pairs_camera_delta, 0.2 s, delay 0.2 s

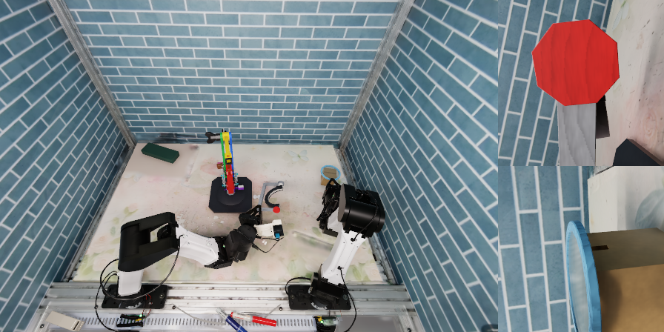R 361 77 969, 23 -59 77, -4 79 62, 33. L 37 159 815, 38 -60 70, 21 79 57, 12. Camera 861, 1 -65 -76

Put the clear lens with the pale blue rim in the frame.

R: position x=+4 y=-18 z=+10 rotation rx=+4.8 ry=-0.2 rz=-0.5 grip=+1 | L: grip=-12
